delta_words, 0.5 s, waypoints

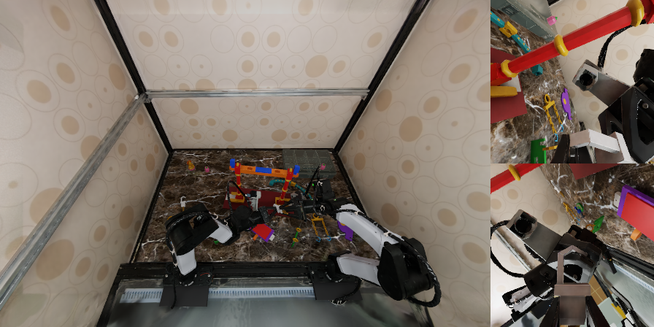R 165 710 340, -94 35 1, 30 81 -50, 20. L 137 748 360, 90 10 43, 26 -91 -32, 4. Camera 897, 0 76 65, 100 0 0

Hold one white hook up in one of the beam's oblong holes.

R up 1 tipaway 0 open 13 L left 1 up 2 away 1 tipaway 0 close 4
